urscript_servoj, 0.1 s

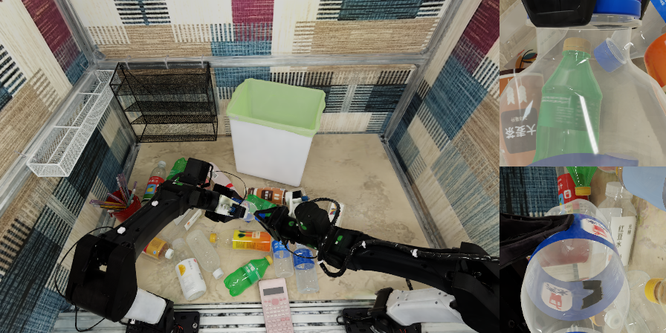R joints 54 74 38 16 -1 85, 240 24 189, 53 76 -37, -16 -34 -93, 29. L joints -19 84 59 -35 40 93, 290 91 160, 15 -73 -67, -79 32 -52, 50. Camera -119 49 868, 63 0 -78, -2 -100 -2
servoj([0.9431, 1.2904, 0.6586, 0.2714, -0.0168, 1.4847]) # right
rq_move(175) # right
servoj([-0.3292, 1.4659, 1.0341, -0.6063, 0.6967, 1.6288]) # left
rq_move(117) # left

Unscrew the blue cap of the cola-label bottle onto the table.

servoj([0.9614, 1.2897, 0.6550, 0.2778, 0.0216, 0.7824]) # right
rq_move(204) # right
servoj([-0.3315, 1.4664, 1.0342, -0.6110, 0.7022, 1.6310]) # left
rq_move(136) # left
